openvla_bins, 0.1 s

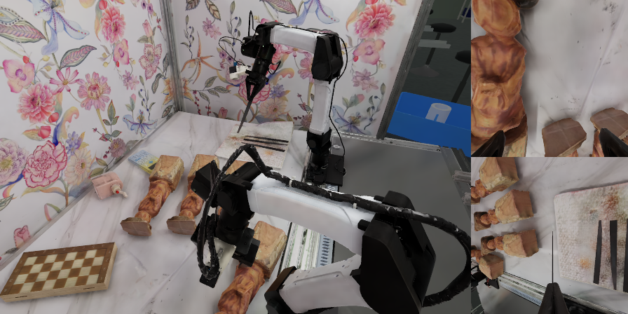R 56 -227 1043, -33 92 23, 39 -9 92, 2. L -32 225 634, -21 75 63, -93 -36 12, 94. Camera 675, -1 -80 -59

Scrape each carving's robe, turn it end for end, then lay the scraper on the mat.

128 128 128 128 128 128 0 134 131 127 124 139 123 254
